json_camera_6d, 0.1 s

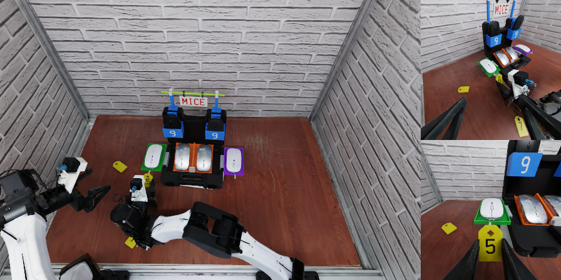R -233 158 872, 4 -71 70, 100 3 -3, 35. L -344 122 715, 56 -29 77, 78 49 -38, 91. Camera 881, 2 -63 -77
{"right": {"position": [-0.233, 0.158, 0.872], "rotation": [0.001, -0.703, -0.711, 0.999, 0.030, -0.028], "gripper": 0.035}, "left": {"position": [-0.344, 0.122, 0.715], "rotation": [0.268, -0.819, -0.508, 0.781, 0.493, -0.383], "gripper": 0.091}}

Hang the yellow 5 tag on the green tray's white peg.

{"right": {"position": [-0.233, 0.155, 0.877], "rotation": [-0.001, -0.704, -0.710, 0.999, 0.028, -0.029], "gripper": 0.030}, "left": {"position": [-0.344, 0.122, 0.715], "rotation": [0.267, -0.819, -0.507, 0.781, 0.493, -0.384], "gripper": 0.092}}
